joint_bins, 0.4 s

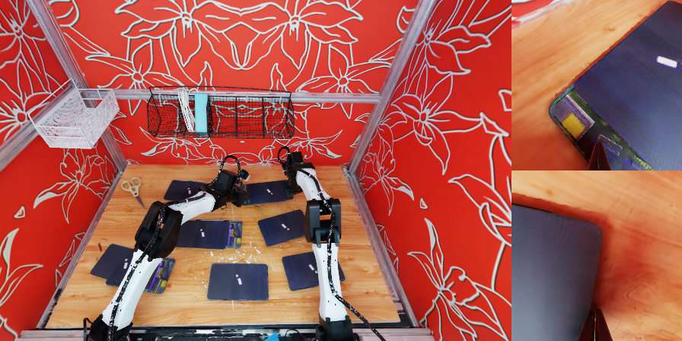R joints 5 148 134 -54 4 -17, 581 -268 18, 36 -6 -93, 31 -93 18, 0. L joints -30 146 114 -11 6 5, 559 -38 19, 60 -45 -67, -60 -80 0, 0. Camera -120 -68 860, 70 -2 -71, -1 -100 3

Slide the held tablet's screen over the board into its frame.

137 129 130 126 142 134 0 128 122 133 111 129 128 0
